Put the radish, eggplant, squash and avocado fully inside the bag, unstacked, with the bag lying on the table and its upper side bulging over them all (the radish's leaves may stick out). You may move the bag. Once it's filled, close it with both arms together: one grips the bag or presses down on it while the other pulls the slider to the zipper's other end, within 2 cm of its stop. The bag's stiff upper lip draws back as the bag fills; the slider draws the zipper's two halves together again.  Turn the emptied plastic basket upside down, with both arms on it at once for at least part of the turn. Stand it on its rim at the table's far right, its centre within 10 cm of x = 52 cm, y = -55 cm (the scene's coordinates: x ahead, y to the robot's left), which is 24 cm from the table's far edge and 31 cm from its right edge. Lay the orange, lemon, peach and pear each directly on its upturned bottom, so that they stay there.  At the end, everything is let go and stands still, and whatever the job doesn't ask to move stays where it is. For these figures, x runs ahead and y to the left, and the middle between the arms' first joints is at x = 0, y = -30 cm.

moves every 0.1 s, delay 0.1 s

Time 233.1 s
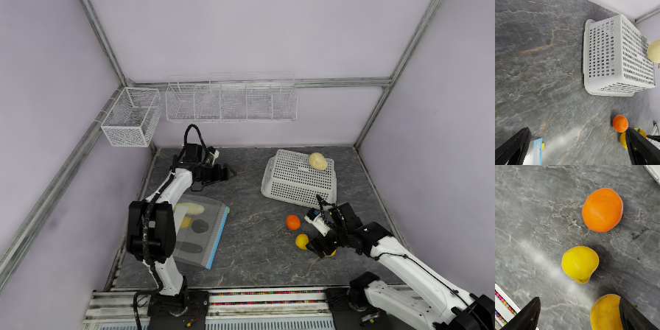C550 R560701326461588525574515565078 L477683388562568540578440481095

hold
hold
R494512505
R488525510
R485531513
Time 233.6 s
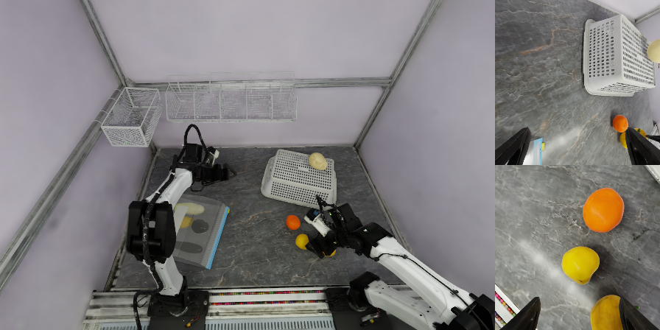C550 R559703326461588525574515566078 L477683388562568540578440481095

R484530517
R482525521504502502500
R481519522506502504500
R482519521505502503500
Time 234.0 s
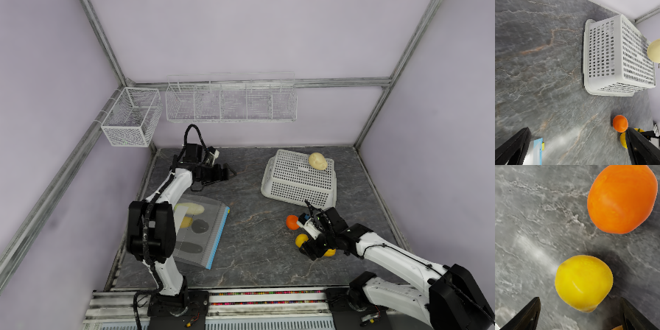C550 R554715328463590521574515566078 L477683388562568540578440481095

R488511516504502503500
R493505510503501502500
R496502506502501502495
R497502505501501501495
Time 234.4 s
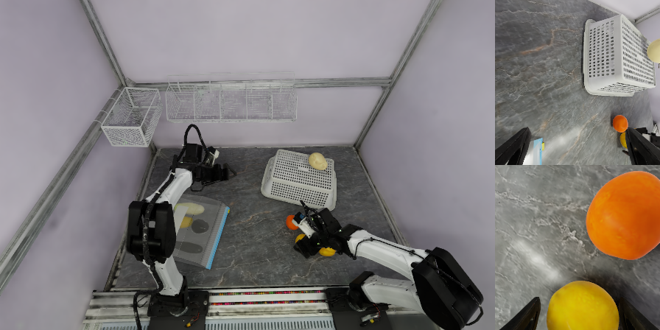C550 R552718331461589524574515566078 L477683388562568540578440481095

R498502504501500501492
R498502503501500501492
R499501502501500500492
R499501502500500500492
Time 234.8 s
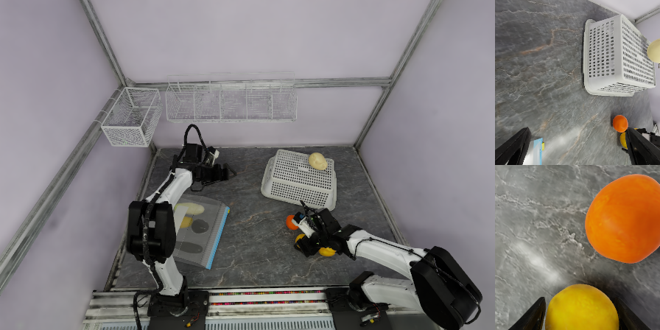C550 R552719332461589525574515565067 L477683388562568540578440481095

R499501502500500500492
R499500502500500500492
R499500502500500500492
R499499501500500500492
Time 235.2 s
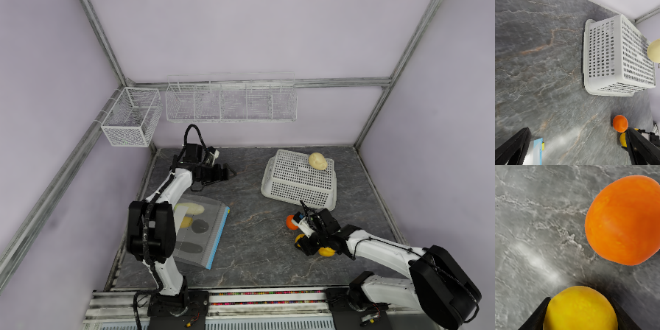C550 R551719332461589525574514565056 L477683388562568540578440481095

R499499501500500500492
R500499501500500500492
R500499501500500500492
R499499501500500500495
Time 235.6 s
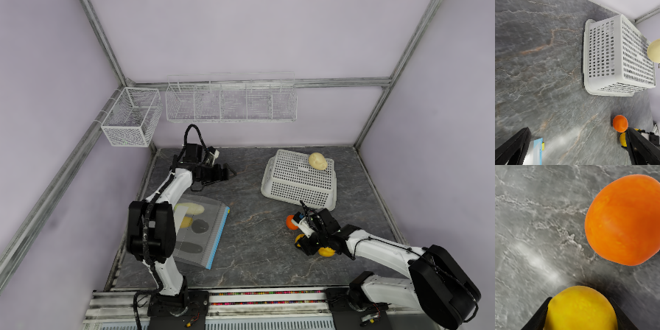C550 R551719332461589525574514565053 L477683388562568540578440481095

R499499501500500500506
R500483501
R500467500
R500454500
